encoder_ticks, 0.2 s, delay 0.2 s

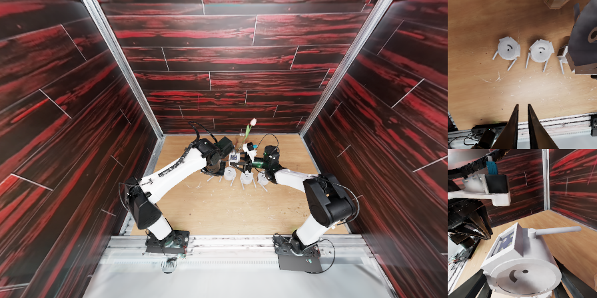R joints 21 101 51 40 -59 6, 347 -10 201, 16 98 -10, 95 -18 -25, 72. L joints -43 97 96 -78 -9 -34, 269 91 202, 24 0 -97, -14 -99 -4, 15. Camera -58 26 795, 63 4 -78, 5 -100 -1
2291,3200,2626,2507,1379,2113,72,1557,3157,3135,1160,1944,1658,15

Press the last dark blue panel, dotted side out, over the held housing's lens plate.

2218,3154,2649,2126,1451,2007,31,1613,3092,2973,1227,2002,1814,51
